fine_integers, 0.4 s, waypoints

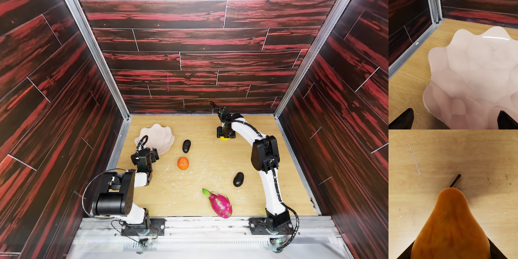R 496 -138 66, 29 -4 -96, -6 -100 3, 60. L 373 351 84, 84 31 -44, 34 -94 -2, 90. Camera -112 64 897, 63 0 -78, -1 -100 0
49631,-13783,6581,30731,-828,4514,6050,37343,35122,8382,-24785,-4149,-15327,8980

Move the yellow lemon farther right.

49565,-19184,7054,30762,-758,5183,5345,37344,35123,8386,-24783,-4149,-15328,8980
